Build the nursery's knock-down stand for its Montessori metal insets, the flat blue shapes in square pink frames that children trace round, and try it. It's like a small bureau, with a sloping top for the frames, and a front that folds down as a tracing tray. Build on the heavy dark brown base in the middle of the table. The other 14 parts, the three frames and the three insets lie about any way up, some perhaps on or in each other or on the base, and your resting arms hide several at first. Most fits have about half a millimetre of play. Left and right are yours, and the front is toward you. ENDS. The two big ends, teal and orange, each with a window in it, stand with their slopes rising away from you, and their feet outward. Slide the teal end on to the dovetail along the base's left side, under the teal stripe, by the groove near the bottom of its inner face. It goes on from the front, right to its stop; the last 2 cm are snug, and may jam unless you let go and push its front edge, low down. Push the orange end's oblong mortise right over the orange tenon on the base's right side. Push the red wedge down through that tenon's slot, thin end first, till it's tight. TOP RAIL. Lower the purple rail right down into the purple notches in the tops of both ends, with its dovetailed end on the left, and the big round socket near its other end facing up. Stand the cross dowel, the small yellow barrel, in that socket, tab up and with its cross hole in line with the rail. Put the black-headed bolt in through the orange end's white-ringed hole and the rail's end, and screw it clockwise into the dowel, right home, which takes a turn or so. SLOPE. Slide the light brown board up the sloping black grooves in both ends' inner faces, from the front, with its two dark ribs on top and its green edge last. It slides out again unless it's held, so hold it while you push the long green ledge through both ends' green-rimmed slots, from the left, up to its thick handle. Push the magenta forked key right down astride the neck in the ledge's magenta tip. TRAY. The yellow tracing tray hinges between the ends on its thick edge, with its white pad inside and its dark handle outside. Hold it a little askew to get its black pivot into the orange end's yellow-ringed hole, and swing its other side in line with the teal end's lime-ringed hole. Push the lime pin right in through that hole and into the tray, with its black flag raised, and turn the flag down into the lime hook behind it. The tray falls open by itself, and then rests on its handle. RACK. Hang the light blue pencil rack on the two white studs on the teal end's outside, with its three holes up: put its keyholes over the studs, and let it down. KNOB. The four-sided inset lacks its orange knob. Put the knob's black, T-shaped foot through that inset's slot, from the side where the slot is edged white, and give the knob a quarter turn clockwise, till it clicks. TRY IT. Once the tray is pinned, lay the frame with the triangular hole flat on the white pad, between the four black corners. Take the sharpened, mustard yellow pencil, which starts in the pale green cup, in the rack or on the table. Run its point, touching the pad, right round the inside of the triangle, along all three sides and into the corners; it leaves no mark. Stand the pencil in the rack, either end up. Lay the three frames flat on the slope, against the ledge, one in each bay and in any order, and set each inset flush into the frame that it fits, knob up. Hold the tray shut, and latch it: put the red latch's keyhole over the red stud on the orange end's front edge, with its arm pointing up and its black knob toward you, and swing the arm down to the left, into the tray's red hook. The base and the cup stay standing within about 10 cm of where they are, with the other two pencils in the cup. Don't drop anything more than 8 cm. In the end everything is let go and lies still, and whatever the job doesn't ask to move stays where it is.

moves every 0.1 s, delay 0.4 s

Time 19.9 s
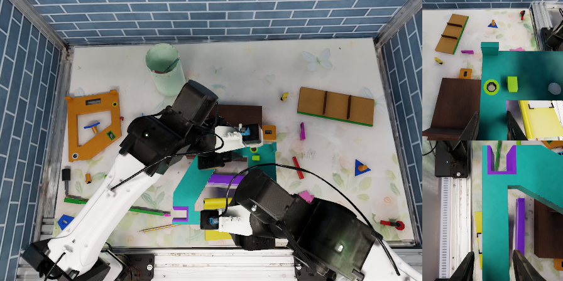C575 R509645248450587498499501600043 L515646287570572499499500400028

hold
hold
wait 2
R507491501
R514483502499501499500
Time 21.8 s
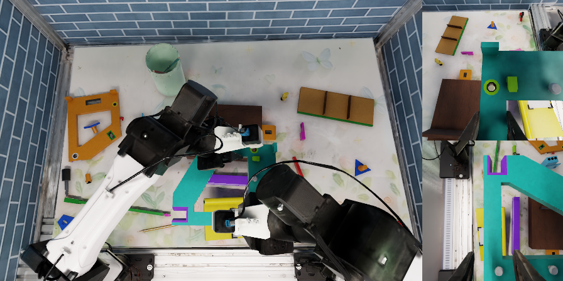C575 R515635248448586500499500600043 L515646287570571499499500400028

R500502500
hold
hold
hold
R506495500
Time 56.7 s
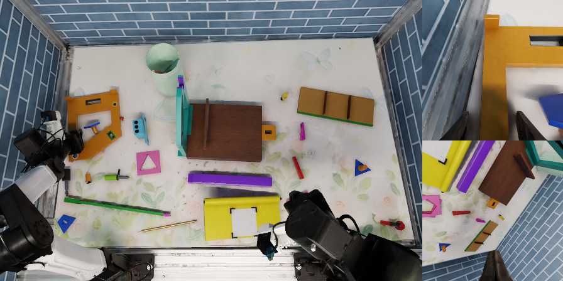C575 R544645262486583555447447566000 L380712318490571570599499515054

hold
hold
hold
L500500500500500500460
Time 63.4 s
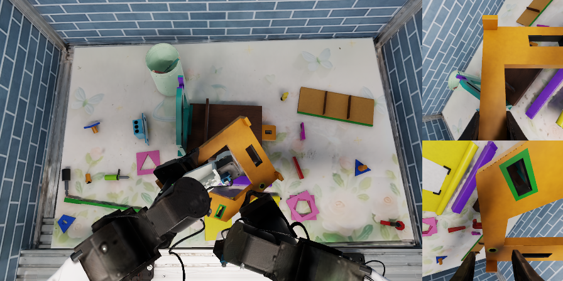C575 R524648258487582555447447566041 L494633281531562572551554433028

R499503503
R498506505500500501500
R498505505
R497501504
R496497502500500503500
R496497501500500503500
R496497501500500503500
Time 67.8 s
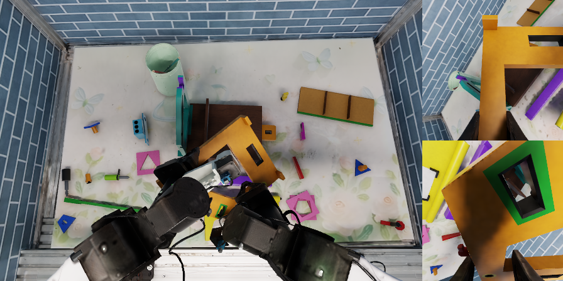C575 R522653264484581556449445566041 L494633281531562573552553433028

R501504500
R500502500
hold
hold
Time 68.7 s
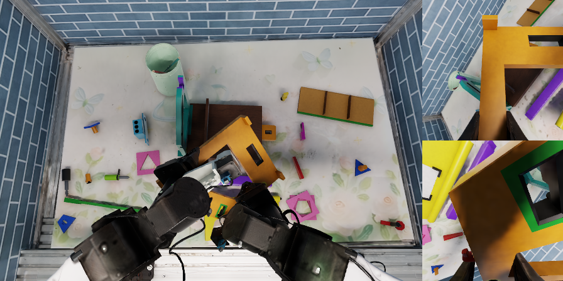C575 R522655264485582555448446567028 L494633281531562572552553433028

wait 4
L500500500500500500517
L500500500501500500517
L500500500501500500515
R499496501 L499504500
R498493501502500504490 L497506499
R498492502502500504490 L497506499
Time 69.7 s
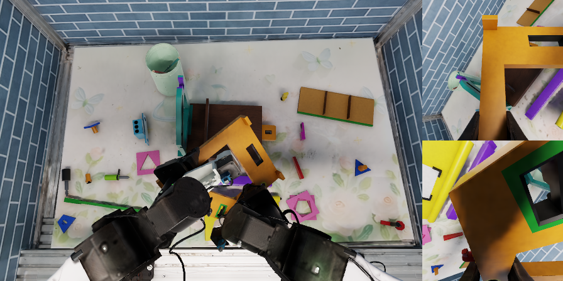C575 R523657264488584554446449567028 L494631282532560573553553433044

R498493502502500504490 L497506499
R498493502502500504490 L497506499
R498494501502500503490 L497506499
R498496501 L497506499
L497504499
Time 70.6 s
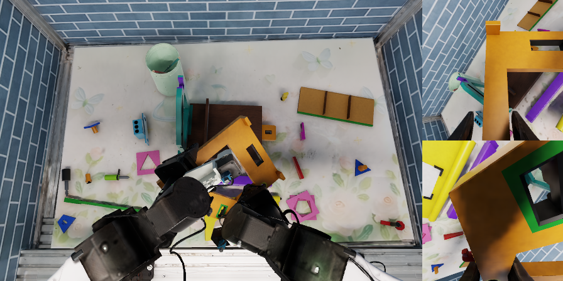C575 R523655264486583554447447566028 L494632282531561573552553434044

hold
hold
hold
L494489491500499498500
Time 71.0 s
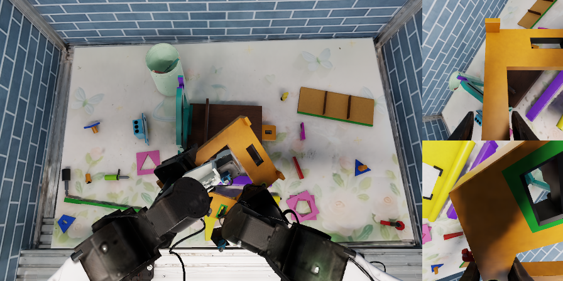C575 R523655264486583555447447566028 L494632282531561573552553434044

L488476482501498496500
L489479480500499498500
L493483483500499499500
L495491489
L498495492
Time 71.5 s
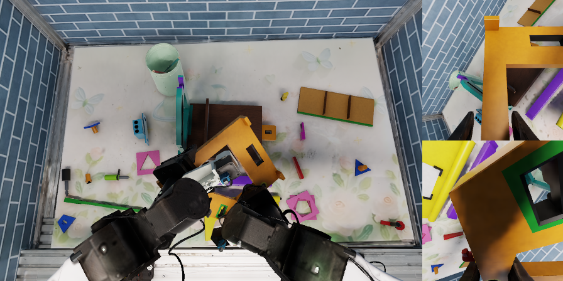C575 R523655264486583555447447566028 L492631279531561573551554433044

L499494496
L500491498
L501493500
L502495500
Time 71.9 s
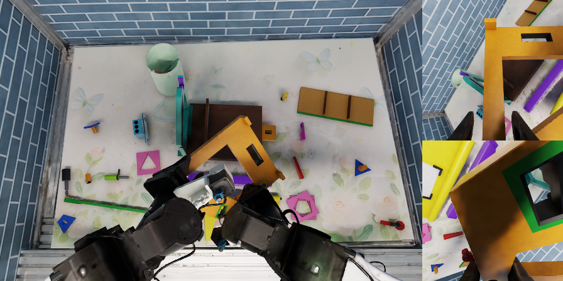C575 R523655264486583555447447566028 L491628274531562573550554433044

L503495501
L503495501
L503494501
L503494502
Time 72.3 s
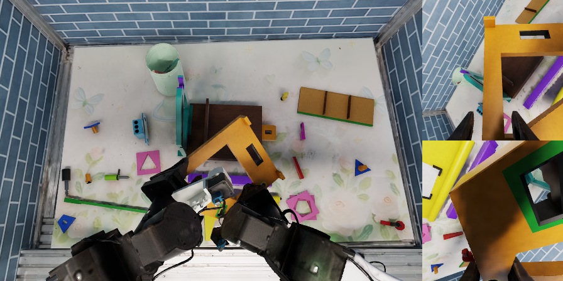C575 R522655264486582555447447566028 L490627274530562573550555433044

L503496502
L502499501
hold
hold
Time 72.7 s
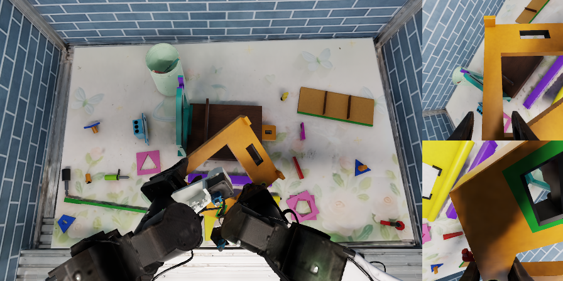C575 R522655264486582555447447566028 L490626274530561573552554433044

hold
hold
R508508500496501499490 L500497500501501499500
R515515500491502497490 L499495499
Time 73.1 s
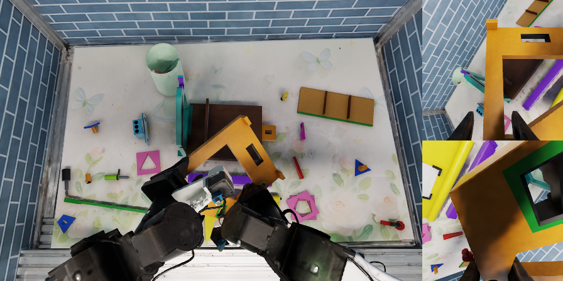C575 R522655264486582555447447566028 L491626274530561573552553434044

R528526499485505495490 L499496499501500499500
R538536495479506493490 L498496499
R547545488473507493490 L499496496499499498500
R551546481469508495490 L500496493498498497500
R549542474466508499490 L509512502494495494500
R544537469465507503490 L516530513491492492500
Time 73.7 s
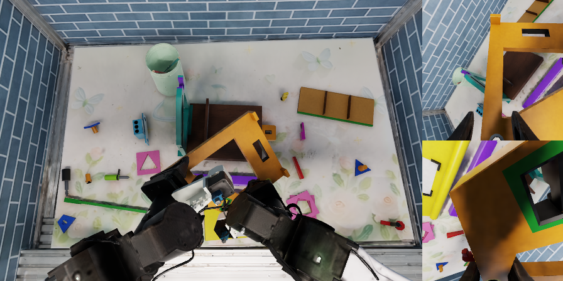C575 R530660267493588547453456576028 L491626274530561573553553434044

R534531467465505509490 L521549524487488491500
R526527466465504513490 L524560530485487489500
R514519472468501520490 L525560532485485487500
R506513477471499525490 L526557531486485486500
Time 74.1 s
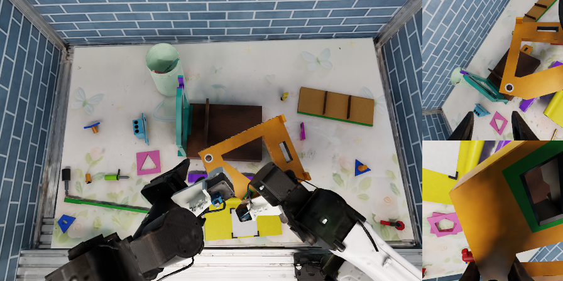C575 R545670267502597525464477590028 L493626273531562572557549434044

R498507488477496531490 L526554530487485485500
R492502496482494536490 L525555530487484485500
R489495507489493541490 L522556529487484486500
R487488516496493544490 L521556529487483487500
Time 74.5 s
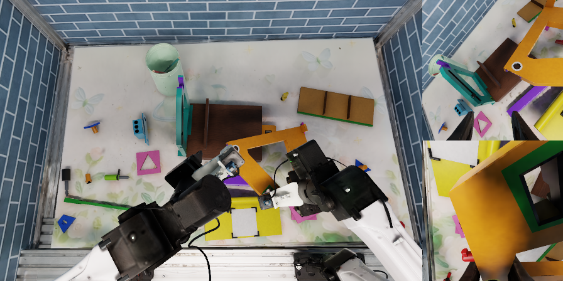C575 R555676265490599502477496597028 L499646283523571566569536438044

R486483527503495548490 L519557528487483488500
R485478534507498551490 L518557527487483488500
R483481536507501552490 L518551526488483488500
R481484537505504553490 L518543526490484488500
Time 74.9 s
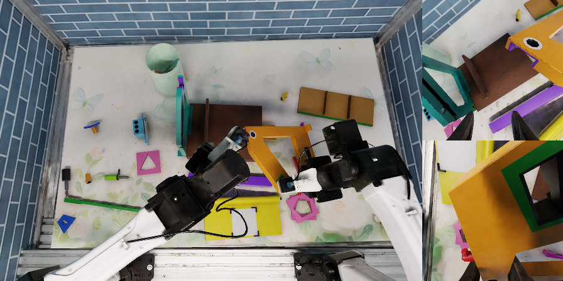C575 R559678271463592492480501598028 L505664292519577561582521447044

R475491532499507553490 L516532523493487489500
R471496530494509552490 L513526519494489491500
R472501525492510548490 L508520514495492493500
R476504522490512545490 L506516511496494495500
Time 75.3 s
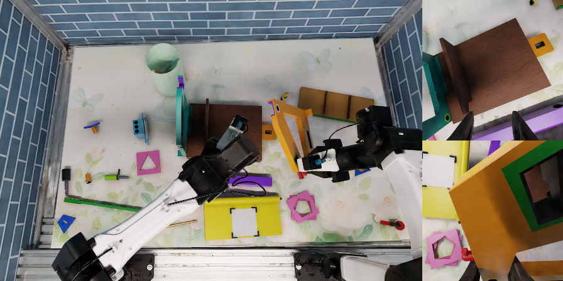C575 R561678284431573499487489599028 L510683299514584553591510460044

R482505514493511535490 L503513508496495496500
R486507507494509527490 L502511507497496497500
R489504501496507520490 L501510507497497498500
R491502498496505517490 L500510506497498498500
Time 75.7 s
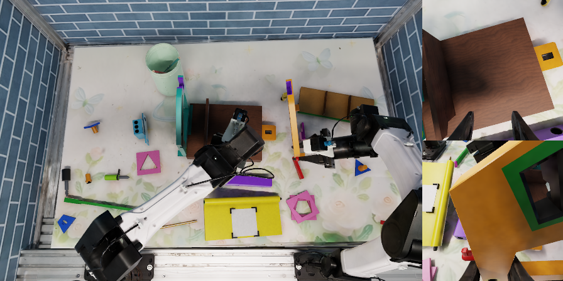C575 R555686294410544499497495600028 L513690304514585550595503469044

R492501495495504514490 L499508505498499499500
R492501494495503512490 L498507503
R492499493495503511490 L498506502
R493498492495503510490 L498505502
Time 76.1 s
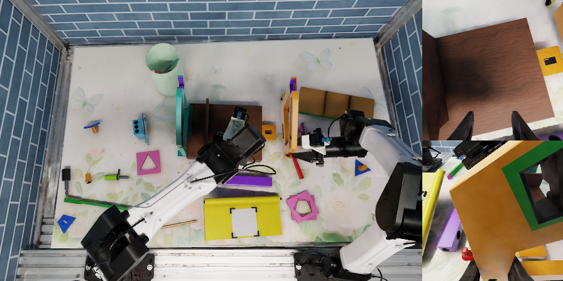C575 R554693296406534502501496600028 L514692305514586549596501472044

R494498492494503510490 L498506502
R494498491494503509490 L498506502
R494498491494502509490 L498506502
R494498491494502509490 L498505501
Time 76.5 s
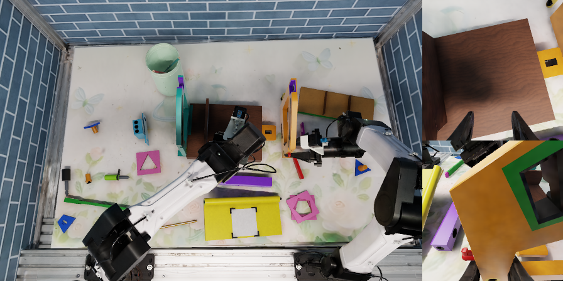C575 R553695297406533503502496600028 L514692305514586549596500472044

R495498490494502509490 L499503500
R495498490494502508490
R495498491494502508490
R496498492495501506490
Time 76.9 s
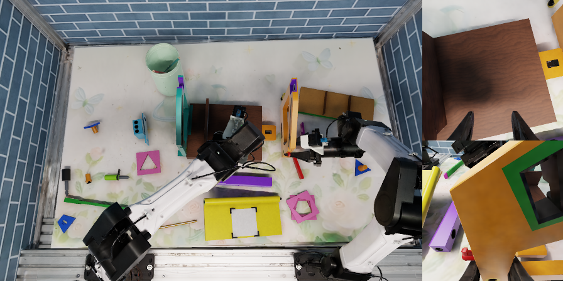C575 R553695297405532503502496600028 L514693306514586549596500473044

R498498495496501504490
R499498496497501502490
R500499497
R500499499
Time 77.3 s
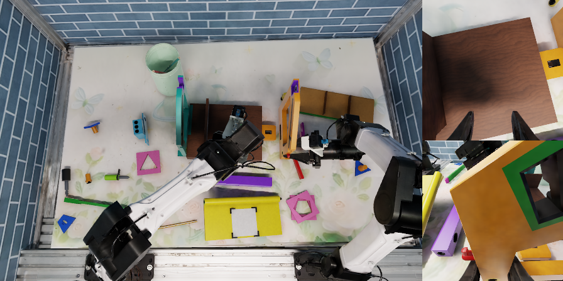C575 R552695296404527504504498600028 L514693306514586548596499473044

hold
hold
R497498501499500500490
R494498502500500502490
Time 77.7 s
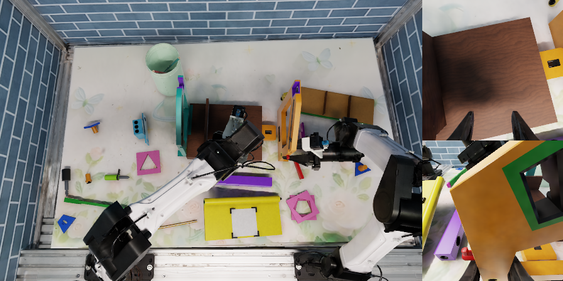C575 R552695295403525504504500600028 L514693306514586548596499473044

R495498502
R495498502
R496498502
R497498502
R497498501
R497498501
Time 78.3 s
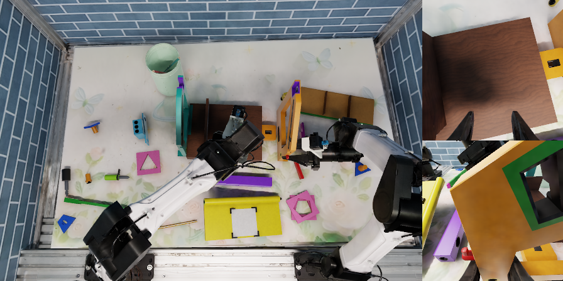C575 R551695295403524504504500600028 L514693306514586548596499473044

R498498501
R498498501
hold
hold
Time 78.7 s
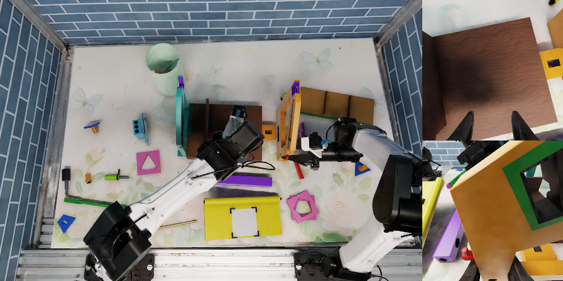C575 R551695295403524504504500600028 L514693306514586548596499473044

hold
hold
R498499500
R496499500
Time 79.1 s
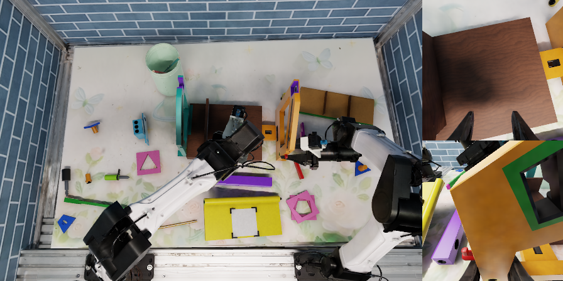C575 R550695295403523504504500600028 L514693306514586548596499473044

R494499500
R493498500
R493498500
R493498501
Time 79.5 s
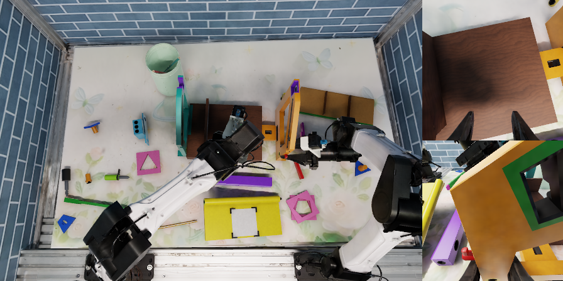C575 R550695295403523504504500600028 L514693306514586548596499473044

R493498501
R492498501
R491498501
R489498500
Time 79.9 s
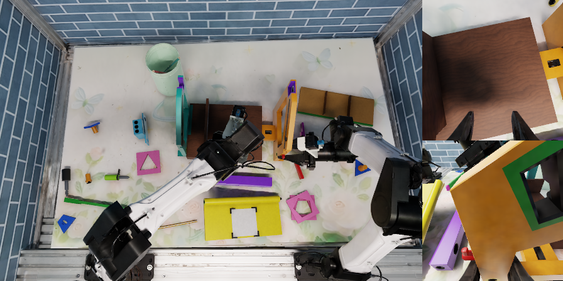C575 R548695295403523504504500600028 L514693306514586548596499473044

R490498500
R490498500
R490497500
R491498500
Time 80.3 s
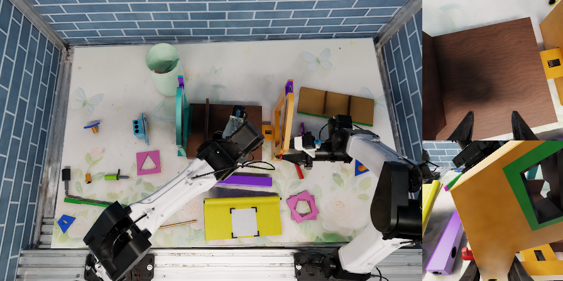C575 R546695296403523505505500600028 L514694306514586548596499473044

R490498500
R490498500500499501490
R490498500
R490498500
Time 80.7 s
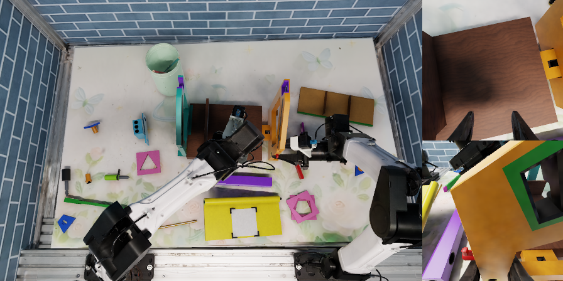C575 R543695296403524505505500600028 L514694306514586548596499473044

R490498500
R490498500
R489498500
R488498501
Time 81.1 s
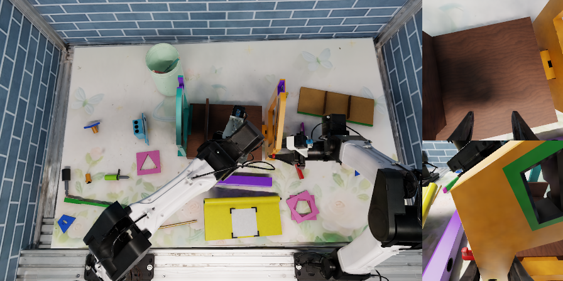C575 R541695296403523504505500600028 L514694306514586548596499473044

R490498500
R490497499501499501490
R491495498501498502490
R490493496501497503490
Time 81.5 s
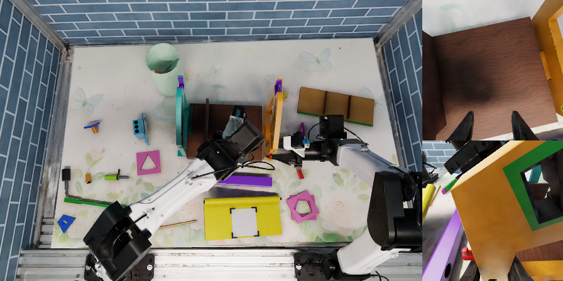C575 R539695296403523505505500600028 L514694306514586548596499473044

R489492495501496504490
R489492495501496504490
R489492495501496504490
R500500500500500500490
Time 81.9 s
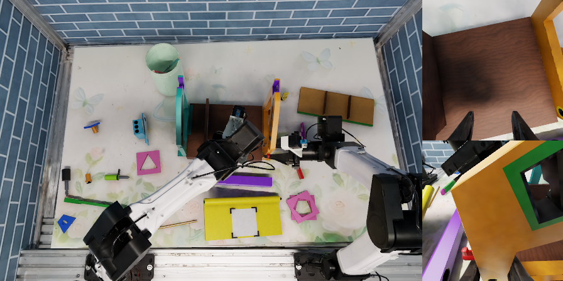C575 R538695296403523505505500600028 L514694306514586548596499473044

hold
hold
hold
R499500500501500500517
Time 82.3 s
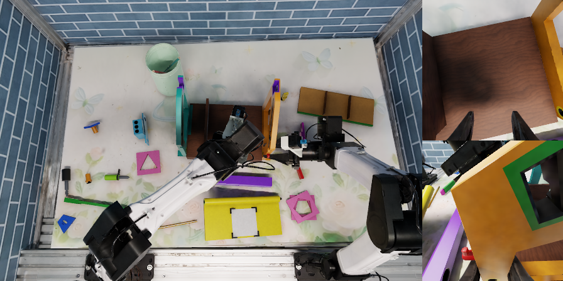C575 R538695296403523505505500600028 L514694306514586548596499473044

R499500500501500500517
R499500500501500500515
R501499503
R502498504503500500500
R502498504503500500500
R502498504503500500500
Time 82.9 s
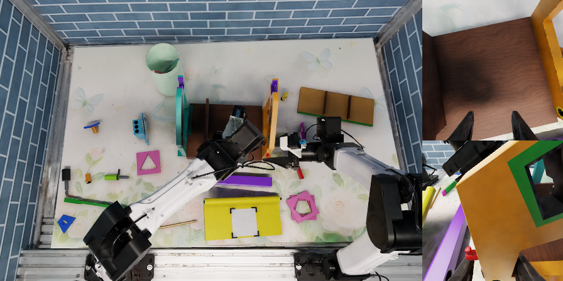C575 R537695295403523504505503600043 L514694306514586548596499473044

R501498504503500500500
R500498503
R500499502
R500499502
hold
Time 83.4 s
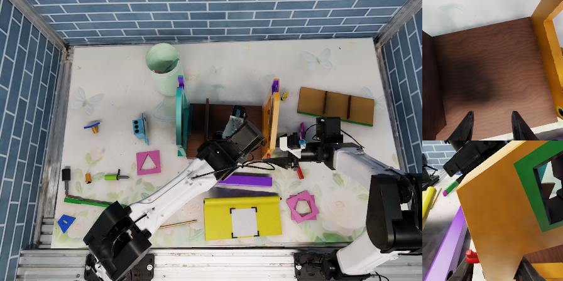C575 R537695295403523504504502600043 L514694306514586548596499473044

hold
hold
hold
R507500501500500500491
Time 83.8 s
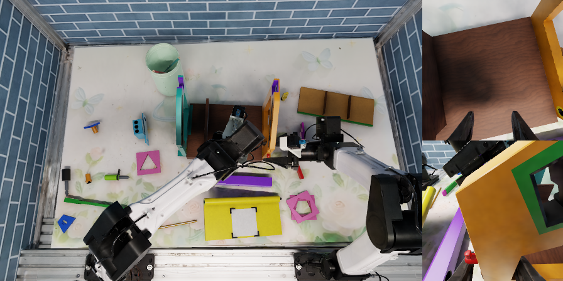C575 R537695295403523504504500600043 L514694306514586548596499473044

R513499502500501500491
R520500500499501499495
R523505494496500498500
R526505490493500494500
R529504486491500490500
